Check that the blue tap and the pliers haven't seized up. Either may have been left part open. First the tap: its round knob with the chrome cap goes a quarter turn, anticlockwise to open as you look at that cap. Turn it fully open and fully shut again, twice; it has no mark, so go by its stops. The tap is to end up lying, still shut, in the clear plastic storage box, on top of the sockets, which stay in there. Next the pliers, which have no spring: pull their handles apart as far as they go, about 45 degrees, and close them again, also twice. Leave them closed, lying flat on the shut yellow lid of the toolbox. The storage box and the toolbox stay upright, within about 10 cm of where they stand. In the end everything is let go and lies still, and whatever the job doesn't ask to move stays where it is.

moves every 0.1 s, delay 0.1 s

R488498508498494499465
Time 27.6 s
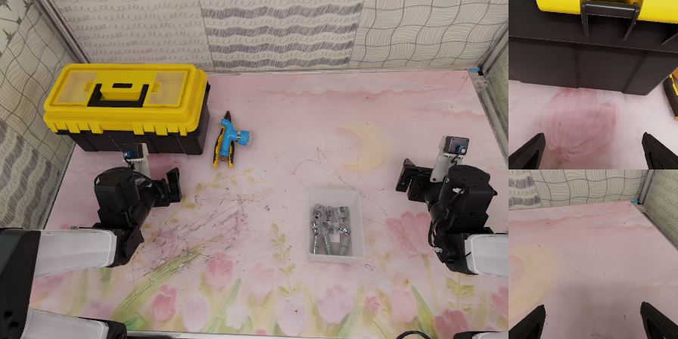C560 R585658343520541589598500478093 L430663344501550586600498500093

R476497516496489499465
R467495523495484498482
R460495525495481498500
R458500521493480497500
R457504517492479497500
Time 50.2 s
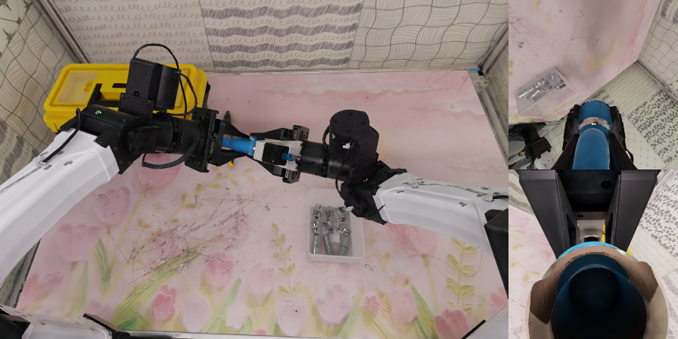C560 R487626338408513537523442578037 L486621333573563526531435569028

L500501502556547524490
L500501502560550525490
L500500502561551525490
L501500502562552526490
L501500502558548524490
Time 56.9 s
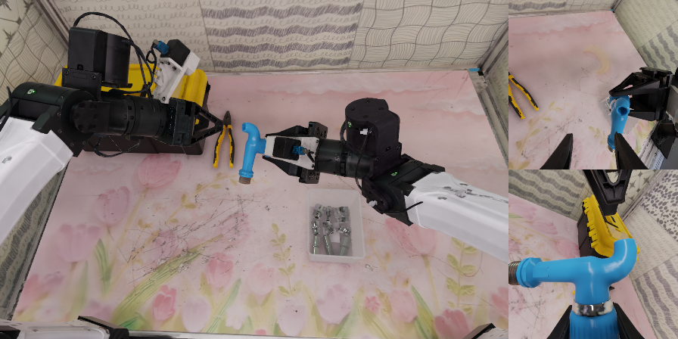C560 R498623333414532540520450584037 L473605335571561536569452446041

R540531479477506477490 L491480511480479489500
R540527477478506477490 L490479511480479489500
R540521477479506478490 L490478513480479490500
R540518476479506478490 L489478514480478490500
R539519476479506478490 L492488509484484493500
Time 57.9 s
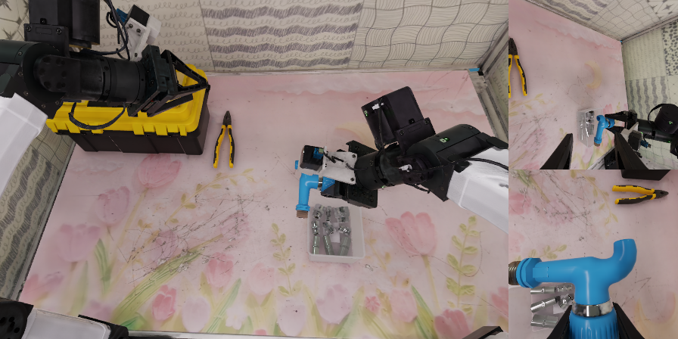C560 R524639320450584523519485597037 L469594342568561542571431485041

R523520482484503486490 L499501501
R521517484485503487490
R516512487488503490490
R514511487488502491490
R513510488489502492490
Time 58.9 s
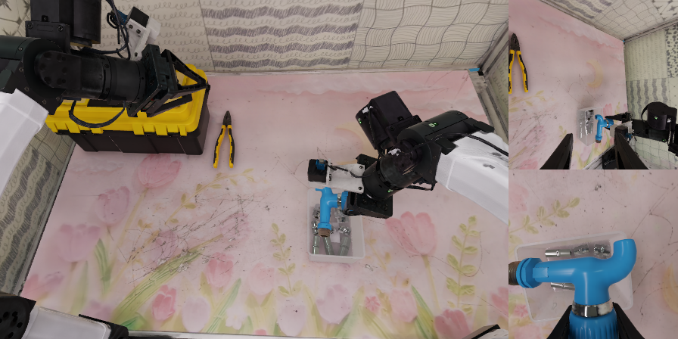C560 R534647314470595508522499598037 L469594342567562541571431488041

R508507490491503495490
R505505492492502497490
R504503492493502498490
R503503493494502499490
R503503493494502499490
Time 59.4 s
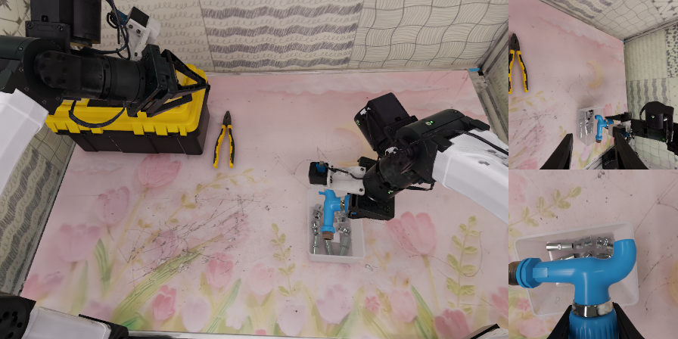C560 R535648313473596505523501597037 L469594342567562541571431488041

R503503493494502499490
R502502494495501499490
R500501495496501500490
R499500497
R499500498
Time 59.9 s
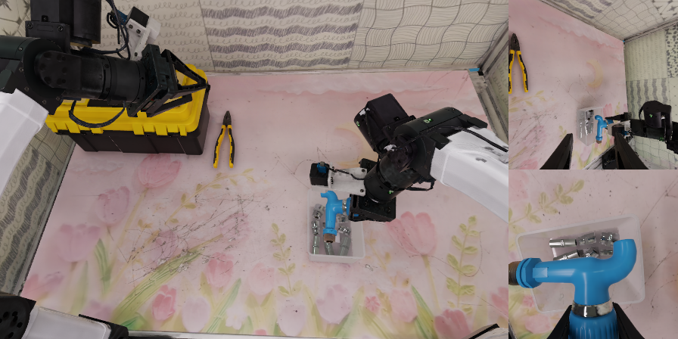C560 R536648312475597501524505597037 L469594342567562541571431488041

hold
R498500499
R498500499
hold
hold
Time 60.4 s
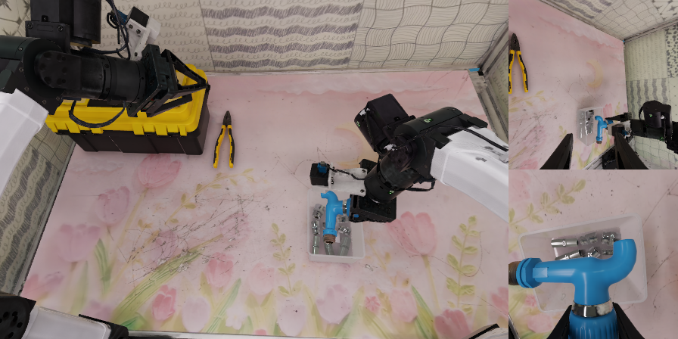C560 R536648311474597501525506597037 L469594342567562541571431488041

hold
hold
hold
R495507500499501497490
R491513499498503494490
R491519499497504492490
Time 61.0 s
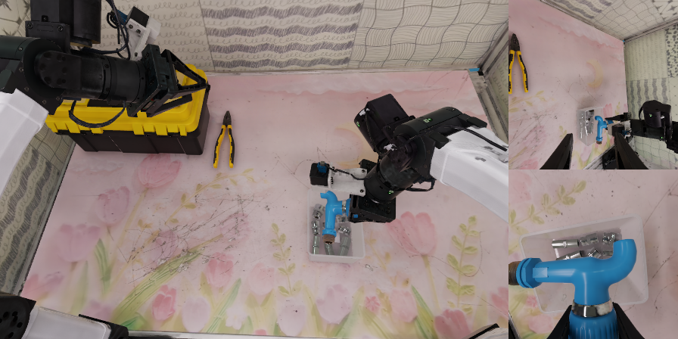C560 R535650311475597499526508596037 L469594342567562541571431488041

R492520501498504491490
R498520504501504493490
R501520506503503495490
R503520505503502496490
R503521502502501497490
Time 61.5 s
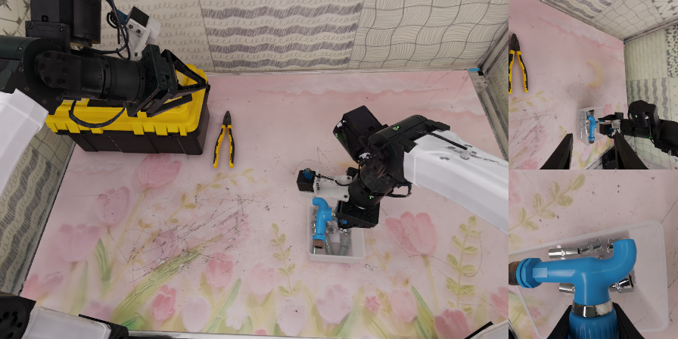C560 R532657311480598496530510595037 L469594342567562541571431488041

R503519502502500497490
R503514502502500497490
R503512502502499497490
R503512502502499497490
R504515500501499497490
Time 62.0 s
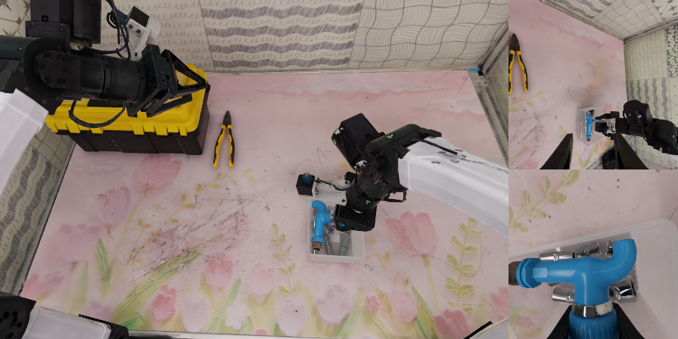C560 R532661311479598497530509595037 L469594342567562541571431488041

R504516500501499496490
R504514500501499496490
R504510500501499497490
R504508500502499497490
R504506499501499497490
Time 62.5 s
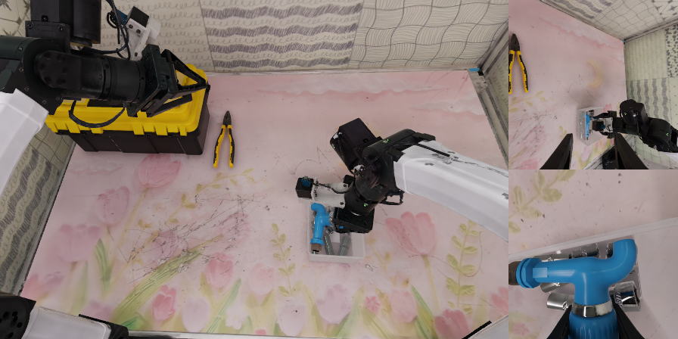C560 R532664311480598497530509595037 L469594342567562541571431488041

R504506499501499497490
R504505499501499497490
R504505499501499497490
R504504499501499497490
R503503499
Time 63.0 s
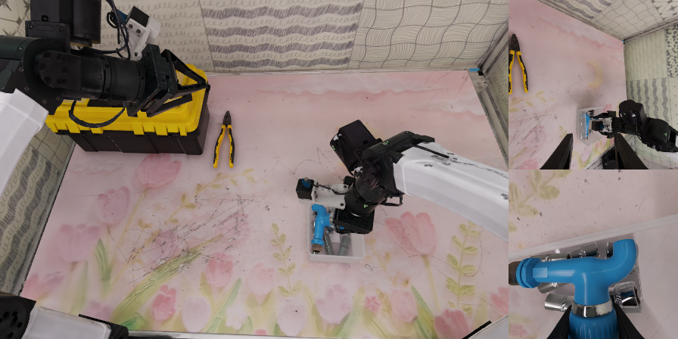C560 R533665311481598497530508595037 L469594342567562541571431488041

hold
hold
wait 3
R501501499
R501502499
R501503499
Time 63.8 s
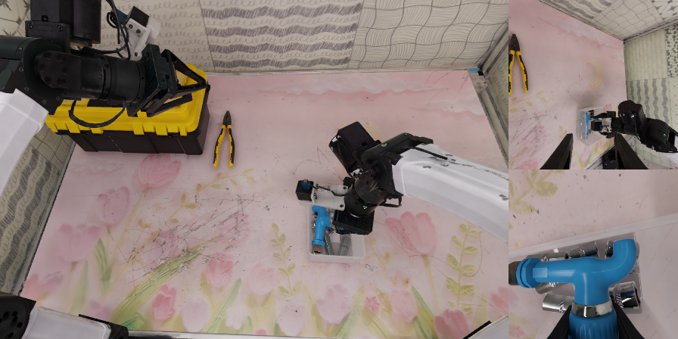C560 R533665311482598498530507595037 L469594342567562541571431488041

R502503499
R502502499499501499514
R503502498499501499507
R502502499
R502501499
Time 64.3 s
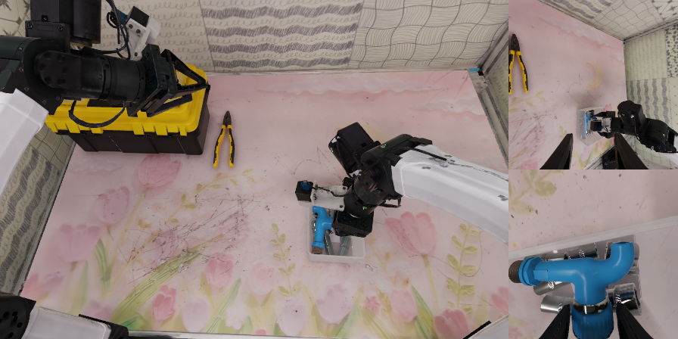C560 R533666311482598499529506595043 L469594342567562541571431488041

R501501499
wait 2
R502485500
R503469500
R503455500500501500500
R502446502502502502500
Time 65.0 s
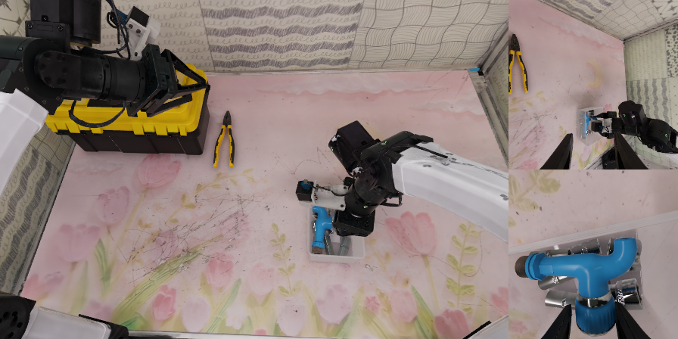C560 R533662311483599496529508595043 L469594342567562541571431488041

R499451504506510504500
R497460504508517506500
R490471509509522507486
R482477515510525508486
R473486522511526509492
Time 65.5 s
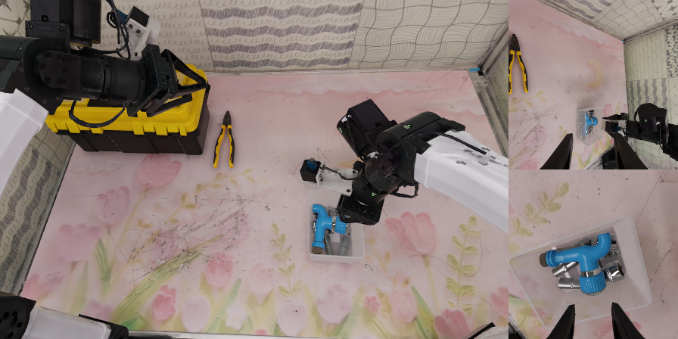C560 R532650313481598506545504589030 L469594342567562541571431488041

R466491528513526510500
R462495533514526510500
R460499536514526510500
R458502538513525510500
R458501540512525510500
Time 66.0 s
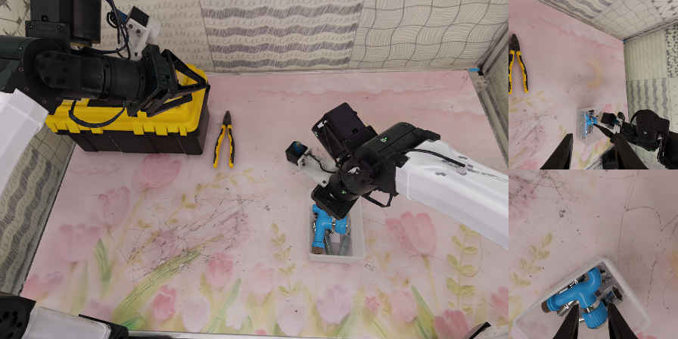C560 R520652320479595522568498574030 L469594342567562541571431488041

R457496542513524510500
R455491544515523511500
R454489544515522512500
R454491543515522511500
R455492543514522511500
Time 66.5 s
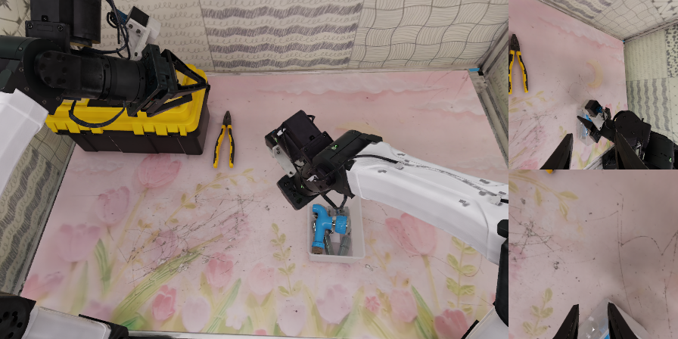C560 R507657331482592535584495555030 L469594342567562541571431488041

R455493542514521511500
R456492541514521511500
R457492540514521511500
R457492540515522511500
R458492539515522510500
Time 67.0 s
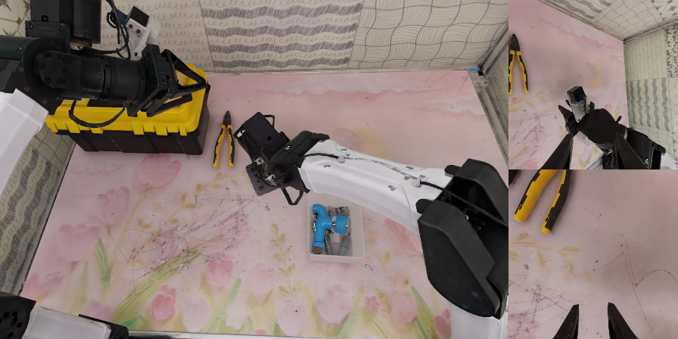C560 R491661344487586550595496532030 L469594342567562541571431488041

R470490530512517509500
R473488528512517509500
R477488526511517508500
R474488527511516508500
R480491519509512506500
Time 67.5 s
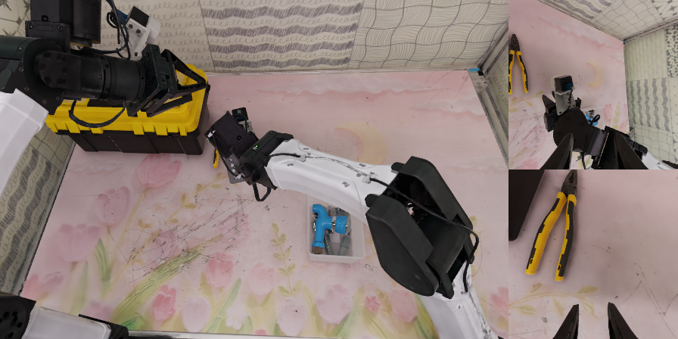C560 R482661352491580559599499516030 L469594342567562541571431488041

R486493514507511504500
R488492514507511504500
R487491515508511505500
R488491513507510504500
R489492511507509504500
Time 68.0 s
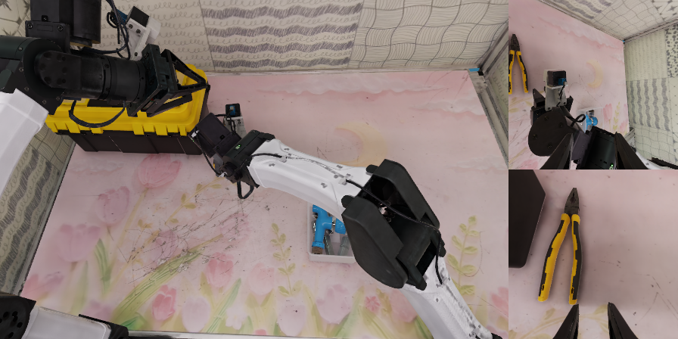C560 R479662355496577563600501505030 L469594342567562541571431488041

R489492511507508504500
R489492511506508503500
R490492511506507503500
R492492509506506503500
R496492505505504502500
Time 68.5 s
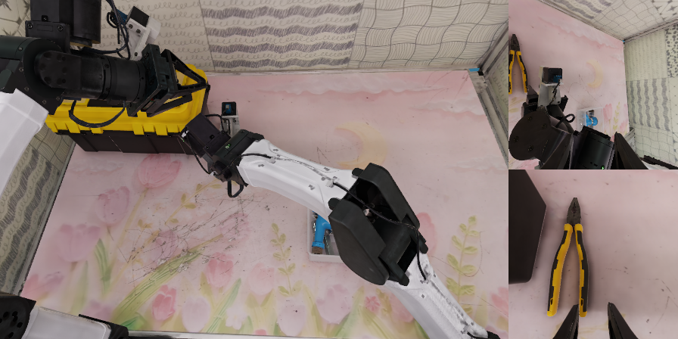C560 R476662358499576566600503498030 L469594342567562541571431488041

R496492505504503502500
R496492505504502502500
R495492506504502502500
R495493505504502502500
R496494504503501502500
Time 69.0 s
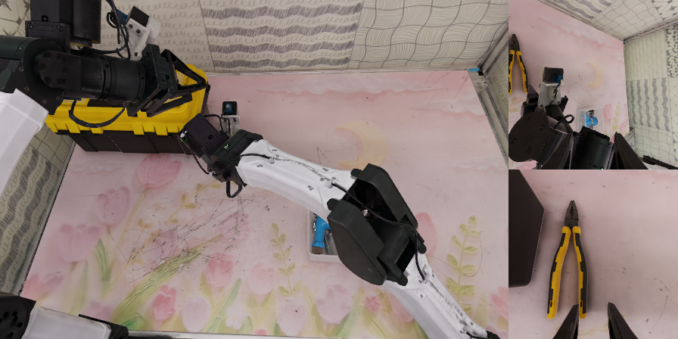C560 R476661359500574567600503496030 L469594342567562541571431488041

R497497502
R498498502
R499499502
R499499501
hold
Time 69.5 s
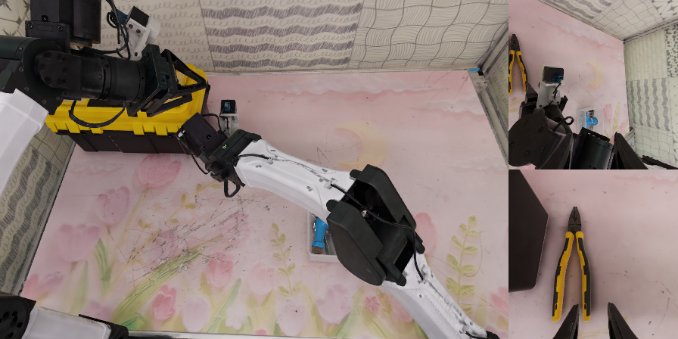C560 R475660359500573568600504496030 L469594342567562541571431488041

hold
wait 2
R498506504
R495512509
R494517512501501500500
R495520513
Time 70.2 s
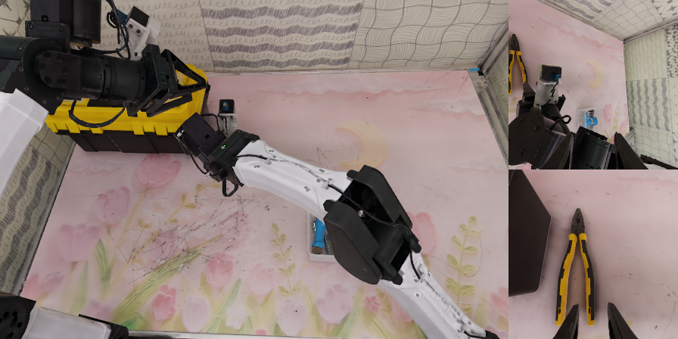C560 R473663361499572569600505496030 L469594342567562541571431488041

R497513508
R498508509
R500505510
R501505511
R502505509
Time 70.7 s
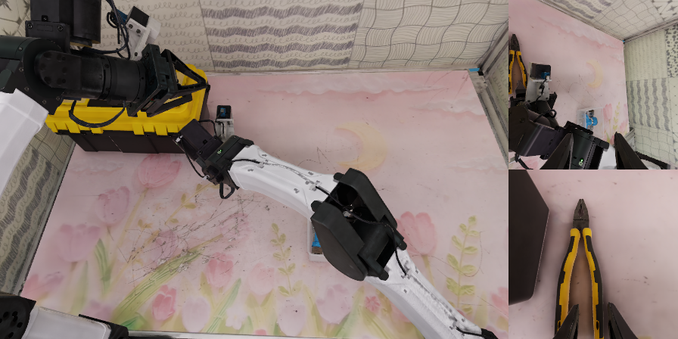C560 R472669363499573569600505495030 L469594342567562541571431488041

R502506508
R501506508
R501506509
R501507509
R502506508
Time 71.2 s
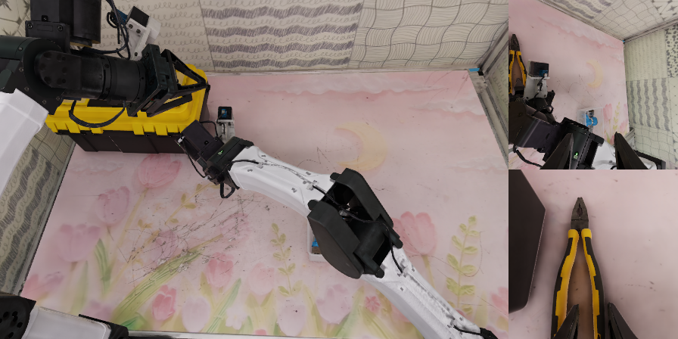C560 R472671364500572569600505495030 L469594342567562541571431488041

R502503507
R501501505
R501499504
R501499504
R501500503
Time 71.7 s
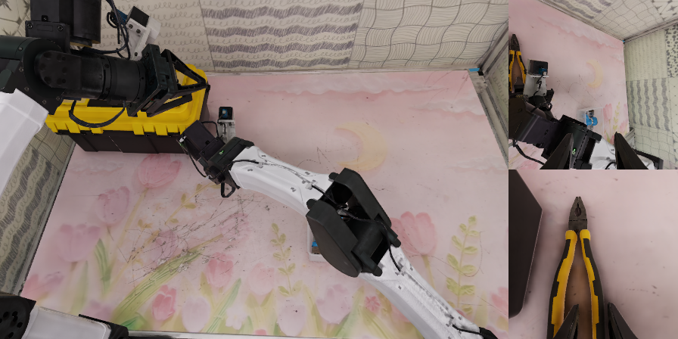C560 R472672365500572569600505495030 L469594342567562541571431488041

R501501502
hold
hold
R499502499
R499502499
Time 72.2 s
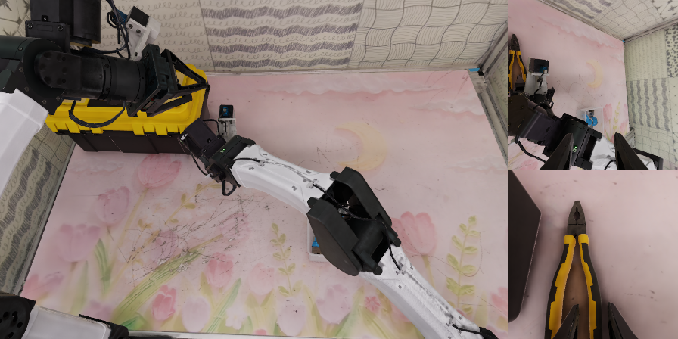C560 R472672366500572569600505495030 L469594342567562541571431488041

hold
hold
hold
hold
hold
R499499499500500500471
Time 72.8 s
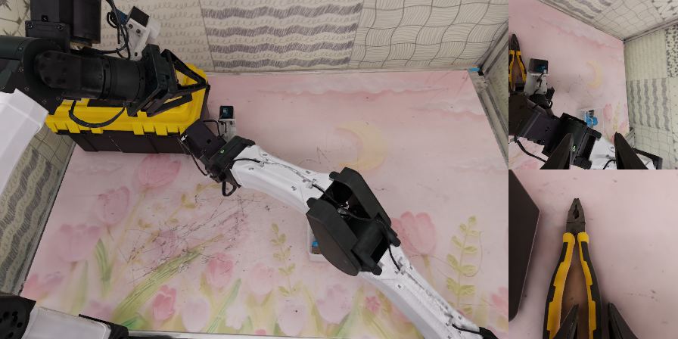C560 R472672366500572569600505495030 L469594342567562541571431488041

R499499499500500500471
R499499499500500500488
R500499499500500500489
R500499500500500500489
R500484500 L491499501497495497500
R500469500 L482498501495490494500
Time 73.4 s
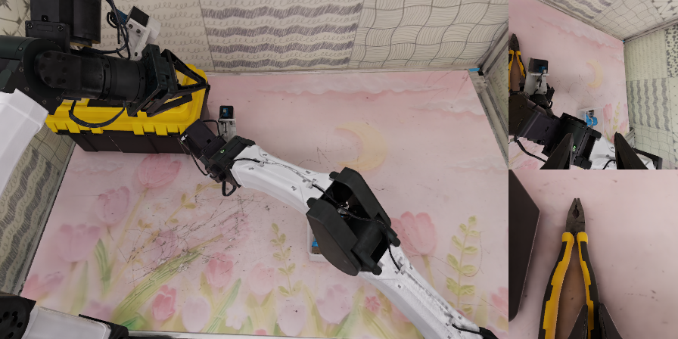C560 R472672366500572569600504495012 L468594342567562541571431488041

R501466500 L481499500494489494500
R506455502502499503490 L482502497493488493500
R512450502502497505490 L485503494492487491500
R514446501502497505490 L486502493493488491500
R516426505506496510490 L487507494493487491500
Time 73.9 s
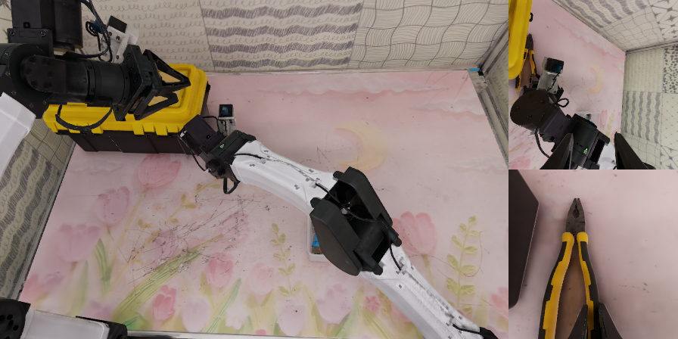C560 R475670363500577563600501499012 L460596343565561546566425507041

R510428508508497511490 L493504496496491493500
R511424506509496512490 L495511496495490492500
R507426507509495514490 L495511497496490493500
R508424503509493513490 L495518496496489493500
R508418502509492513490 L497520498498490494500
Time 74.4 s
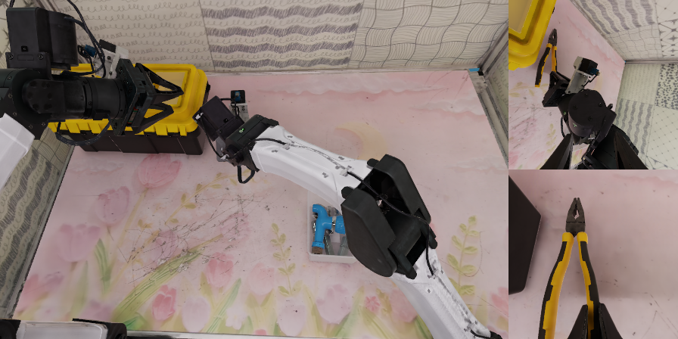C560 R481658362493578562600506504012 L458602342564560548559422520041

R503426505510494512490 L498513500499492496500
R502427504510494512490 L498512502500493496500
R502427500509493510490 L498514502501493497500
R504425496508491509490 L498523500500493498500
R505421495508491508490 L498524499500493498500
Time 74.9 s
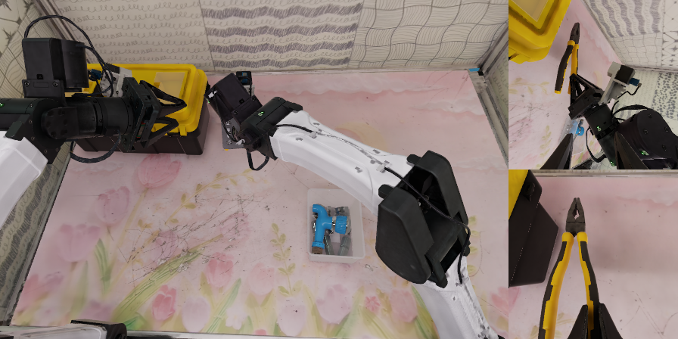C560 R483644361483576562599512512012 L458611341564559550553420527041

R505428497509493508490 L499513501501495499500
R501424495509491507490 L499504501502496500500
R498421492509488505490 L499496502503497500500
R498429493509490505490 L499497500503498501500
R498430492509491506490 L499499498
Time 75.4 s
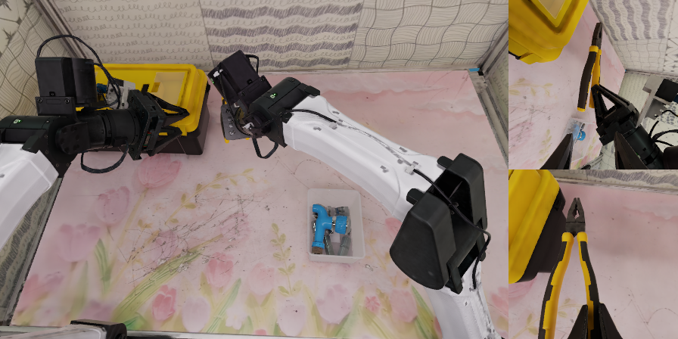C560 R482631360476575561596512524012 L458614343563557552550419529041

R493448488507488503490 L499500497
R488458485507485501490 L499501497
R486463487507485501490 L499501499
R485471489507487501490
R484472491506489502490
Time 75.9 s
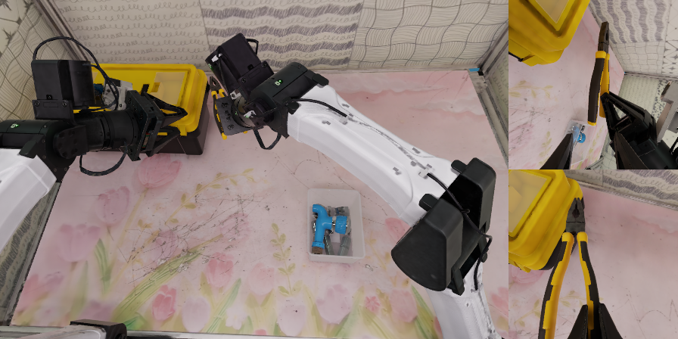C560 R480626356471577557592507538012 L457614342561557555551419528041

R484475494507492503490
R485478497506493503490 L501501499
R486484498505494503490
R485486499505494503490
R485486498505495503490
